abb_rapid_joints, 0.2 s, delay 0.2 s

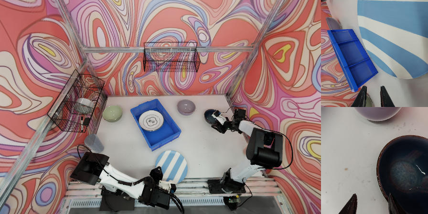R joints -18 96 54 -23 -37 -56, 373 -321 82, 52 46 -72, 70 -71 6, 39. L joints -107 77 34 -43 -56 13, 77 80 88, 77 -26 -58, -50 31 -81, 20. Camera -128 66 890, 64 0 -77, -1 -100 -1
T_ROB_R: MoveAbsJ [-18.2,95.9,53.9,-22.6,-36.5,-56.4], vmax, fine, tool0;
T_ROB_R: g_MoveTo 38.9;
T_ROB_L: MoveAbsJ [-106.5,77.5,33.7,-42.6,-55.5,12.6], vmax, fine, tool0;
T_ROB_L: g_MoveTo 20.0;

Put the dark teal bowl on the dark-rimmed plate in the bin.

T_ROB_R: MoveAbsJ [-18.8,96.6,53.5,-18.7,-39.9,-55.3], vmax, fine, tool0;
T_ROB_R: g_MoveTo 40.0;
T_ROB_L: MoveAbsJ [-119.5,75.0,26.3,-37.6,-59.3,8.1], vmax, fine, tool0;
